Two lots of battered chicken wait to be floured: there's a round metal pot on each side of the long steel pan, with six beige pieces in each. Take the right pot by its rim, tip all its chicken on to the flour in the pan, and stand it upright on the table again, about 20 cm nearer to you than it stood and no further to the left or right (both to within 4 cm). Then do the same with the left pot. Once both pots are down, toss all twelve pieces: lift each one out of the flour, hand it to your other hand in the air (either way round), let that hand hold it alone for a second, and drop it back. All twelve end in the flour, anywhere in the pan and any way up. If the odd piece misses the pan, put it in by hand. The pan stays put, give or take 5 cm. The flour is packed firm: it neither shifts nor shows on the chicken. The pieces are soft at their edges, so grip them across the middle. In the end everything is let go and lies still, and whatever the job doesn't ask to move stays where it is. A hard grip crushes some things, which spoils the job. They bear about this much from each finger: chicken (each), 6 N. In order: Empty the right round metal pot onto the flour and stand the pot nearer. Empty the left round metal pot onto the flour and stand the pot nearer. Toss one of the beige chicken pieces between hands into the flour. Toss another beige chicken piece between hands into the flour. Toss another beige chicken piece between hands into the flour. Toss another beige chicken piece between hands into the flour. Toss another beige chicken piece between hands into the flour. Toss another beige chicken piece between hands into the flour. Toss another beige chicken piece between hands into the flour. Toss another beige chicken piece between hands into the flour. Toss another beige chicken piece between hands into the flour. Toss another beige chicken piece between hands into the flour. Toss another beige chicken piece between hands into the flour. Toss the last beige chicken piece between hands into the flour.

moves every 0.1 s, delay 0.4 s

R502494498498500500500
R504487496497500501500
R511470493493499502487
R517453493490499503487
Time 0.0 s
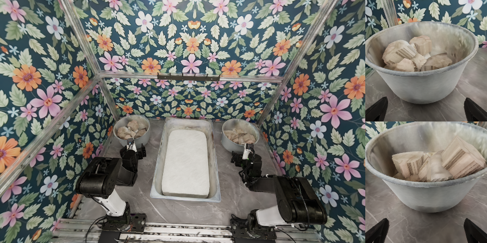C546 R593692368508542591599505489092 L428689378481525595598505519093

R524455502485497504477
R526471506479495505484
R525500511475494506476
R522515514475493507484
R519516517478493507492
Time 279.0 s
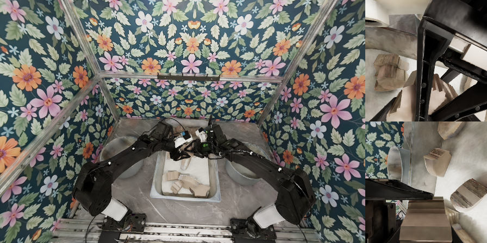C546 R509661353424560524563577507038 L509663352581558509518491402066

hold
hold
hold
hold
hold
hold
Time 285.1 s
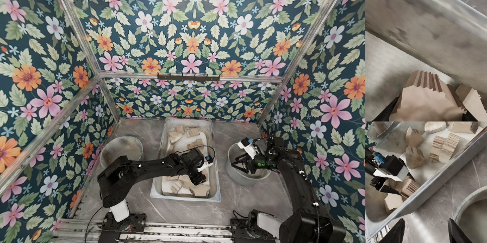C546 R566660336428562531561536570052 L529691331555583509540484410062

hold
L501499500500500500516
L500499500500500500516
L500500500500500500510
L498502499
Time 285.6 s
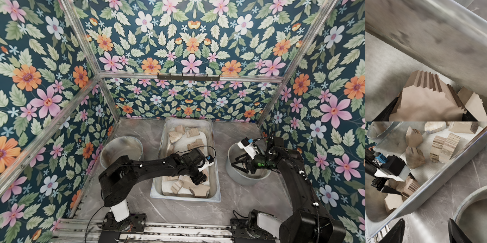C546 R566660336428562531561536570052 L530691331555583511541485410062

L498503498
L497503498
L497503499
L498503498
R494500504502499499500 L496500498
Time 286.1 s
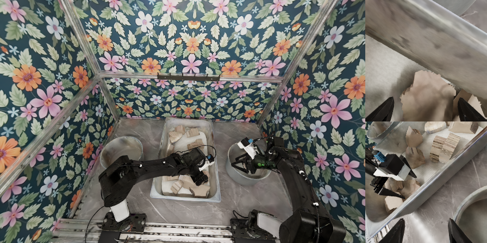C546 R566660336428562531561536570052 L530690332556582512541485410077

R487500508505497498500 L495496498
R475500515510494496500 L490487497499499502500
R467499520514493494500 L485477497499498502500
R471497522514495494500 L486471498
R472495526517496493500 L484465502500492501500
R471495530518496493500 L481466504500488503500
R471497528517496493500 L479472505499486505500
R474498528515497494500 L473474509499482507485
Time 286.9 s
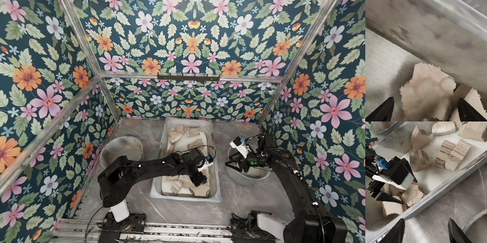C546 R558661338427562528555530578052 L528689330553584510541485410077

R477498528515498494500 L468475513499478508485
R484497522512499496500 L464477518498475510492
R491494517510501497500 L461478522498473510500
R498493513507502498500 L460484526498472511500
R499493510505502499500 L462492524498475511500
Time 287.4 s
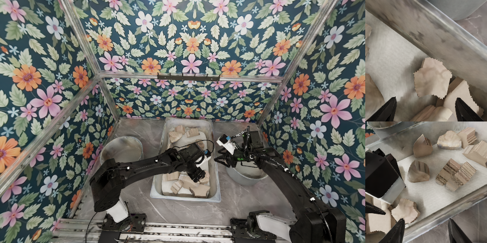C546 R546661345428562531548512587052 L524679332548586517553486416067

R499494508504501499500 L467499519498479510500
R498493507504501500500 L474507516497482510500
R498494506504501500500 L479510513498484509500
R499494505503501500500 L483509513498486508500
R499495504 L484507511499488506500
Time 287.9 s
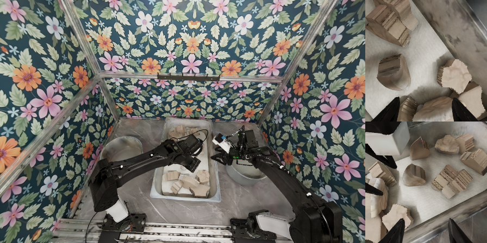C546 R543662349430563533547506588052 L514671341534590528576492436063

R500495502 L486504512500489505500
R500497501 L487502509500492504500
L489504509500492505500
L490505509500492505500
L491506509500492505500
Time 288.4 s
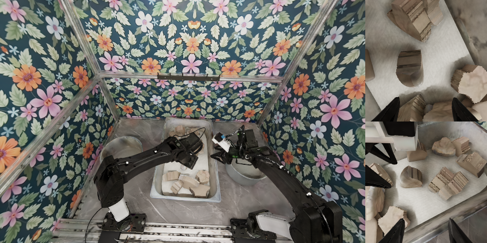C546 R543661350430562536548503588052 L510675345522593531586497448063

L491505507500494504500
L491502505500495503500
L492499504500497503500
L492499504500497503500
L492499504500497503500
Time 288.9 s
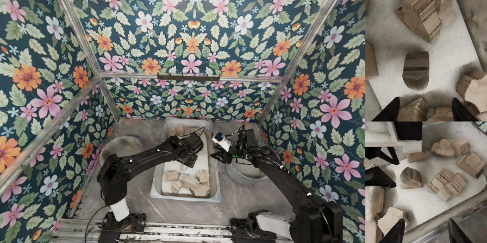C546 R543660350430562536548502588052 L509677347517593532589499454063

L492500504500497502500
L493501503
L495501502
L497501500
hold
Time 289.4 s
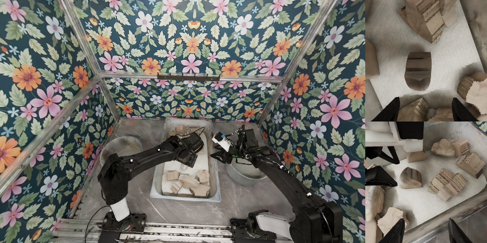C546 R543660350430562536548502588052 L509677347516593532590500456063

hold
hold
L501507503499501501500
L501515506
L502525510
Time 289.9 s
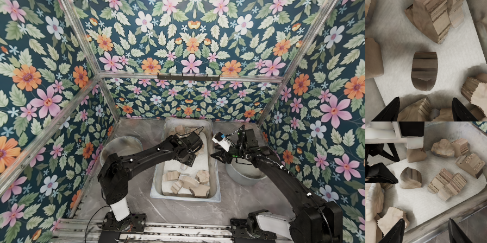C546 R543660350430562536548502588052 L507677348514594533591501458063

L504530512
L505531510
L505522507
L506518506
L506515505501503498500
L504517504
L503517502
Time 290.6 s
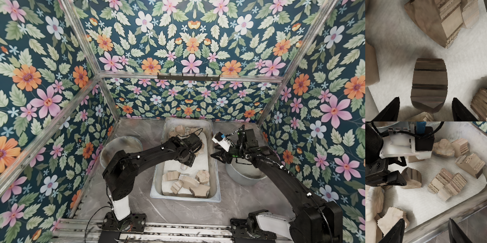C546 R543660350430562536548502588052 L507684351511594532591502460063

L503516502
L503514502
L502512500
L502512500
L502513500
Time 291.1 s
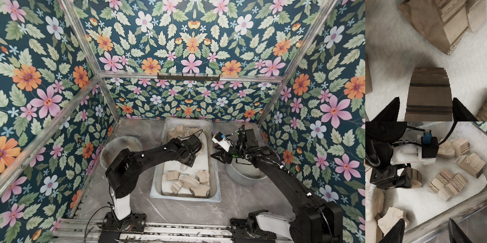C546 R543660350430562536548502588052 L508690354512594533591502459063

L502512499
L501510498
L501508497
L501507497
L501507497
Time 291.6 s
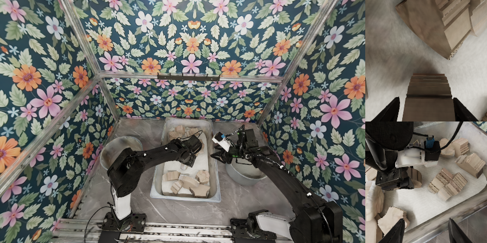C546 R543660350430562536548502588052 L509692355513593533591502459063

L500507497
L500506497
L501504497
L502502498
hold
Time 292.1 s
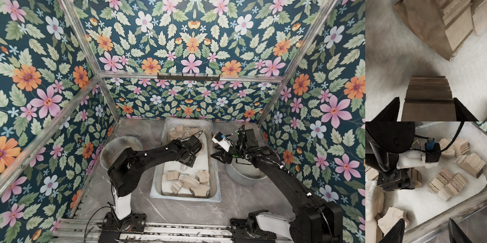C546 R543660350430562536548502588052 L509693355513593533591502459063

hold
hold
hold
hold
hold
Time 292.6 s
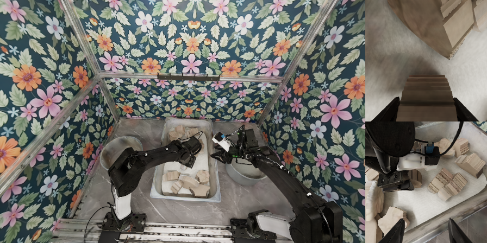C546 R543660350430562536548502588052 L509695355514594532590501457063

L502500499
L502500499
hold
L500499500500499500477
L500498500500499500477
L500498500500499500488
L500498501
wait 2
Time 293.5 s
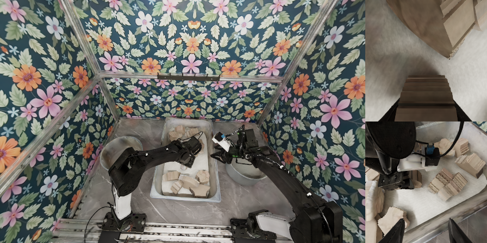C546 R543660350430562536548502588052 L509695354513594532590501457047

L501498501500500500495
L501498501500500500495
hold
hold
hold
hold
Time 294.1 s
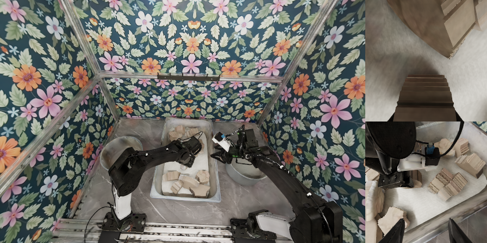C546 R543660350430562536548502588052 L509695354513594531591501458039

hold
hold
hold
hold
hold
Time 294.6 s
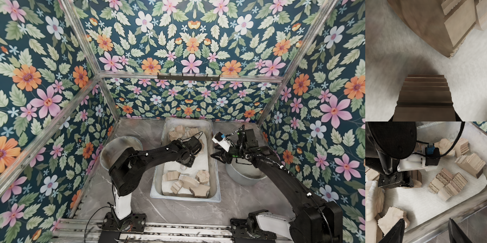C546 R543660350430562536548502588052 L509695354513594531591502458038

R498499499 L501496501
R496498498501499500500 L501492501
R491494497502498501500 L500483501
R486491495504498501500 L500475500500500498500
R483487495506498502500 L499470499499500492500
R482484496507498502500 L499468497497501487500
R482486499508499502500 L498465496496501481500
R482488501507500502500 L499463496496501476500
R481489503508501502538 L501465494496502474500
R481489504508501502538 L504469493495504473500
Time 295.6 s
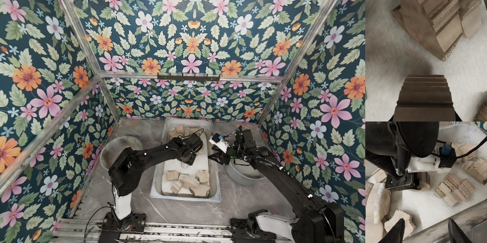C546 R538658347427560534543501590052 L510690355516594531591499458038

R480491505508501502520 L507469493495504472500
R480493506508501502500 L509468494496504471500
R480496508508502502500 L509467494496504471500
R482500510507502502500 L510467494497505473500
R486504511505503501500 L510471494498504476500
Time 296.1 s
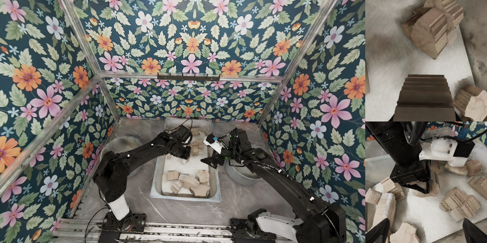C546 R529654345424556533537496593090 L508678356538589526588473461038

R489508512504503500500 L510474494499504479500
R491509511503503500500 L509477493500504482500
R492509510503503500500 L507477495500504483500
R492510510503502500500 L506477495501503484500
R494510509502502500500 L505479495501503486500
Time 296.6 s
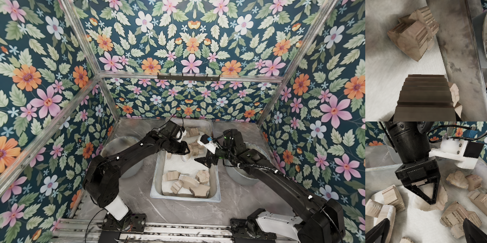C546 R521651345421551535534490593090 L508670356560577520578448464038

R494510509502503500500 L504479495501503486500
R494510508502502500500 L504479495502503486500
R495509507502503499500 L503482495502503489500
R498508507501503499500 L504484495503503491500
R499508506501503499500 L504485495503503493500
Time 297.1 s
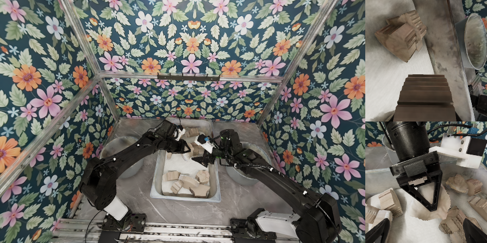C546 R518652347420549535534488593090 L509667356570569517570437466038

R500508506501503499500 L503487496503503494500
R500508506501503499500 L502488496503503494500
R500508506500503499500 L502488496503503494500
R500508505 L502489496503502495500
R500505503 L501493498502501497500
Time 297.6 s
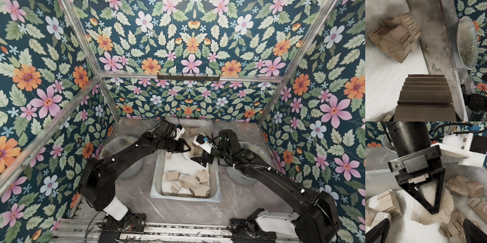C546 R517652347420548535533487593090 L510665356574565516566433467038

R500502501 L501497499
hold
L500502500
hold
hold
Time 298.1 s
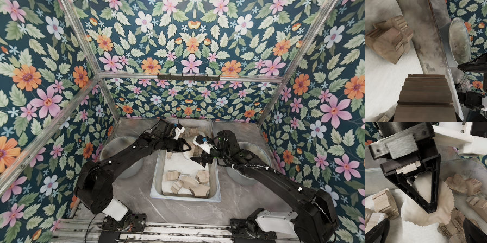C546 R517655349421549537535486593090 L510661355578561516562430464038

hold
R496501502499500499500
R492503505497501499500
R486506508497501499500
R484504511
R484499512
R486494512502501502500
R488491511502501502500
